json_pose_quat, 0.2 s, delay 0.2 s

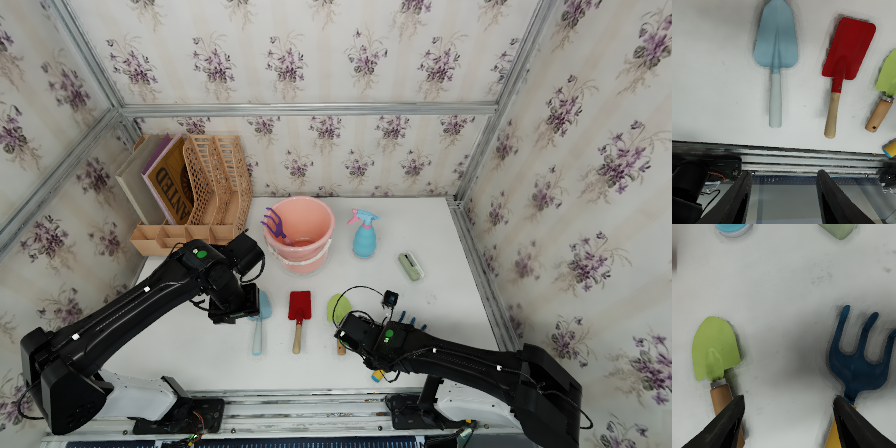R 182 -177 80, 59 -10 -80, -32 -94 -12, 68. L 179 146 178, 1 -9 -100, 17 -98 9, 52. Camera -128 -61 875, 65 -2 -76, -2 -100 1
{"right": {"position": [0.182, -0.177, 0.080], "rotation": [0.007, -0.933, 0.176, -0.314], "gripper": 0.068}, "left": {"position": [0.179, 0.146, 0.178], "rotation": [0.046, 0.995, 0.086, -0.001], "gripper": 0.052}}

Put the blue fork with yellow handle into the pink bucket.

{"right": {"position": [0.191, -0.223, 0.071], "rotation": [0.017, -0.964, 0.229, -0.137], "gripper": 0.077}, "left": {"position": [0.179, 0.146, 0.179]}}
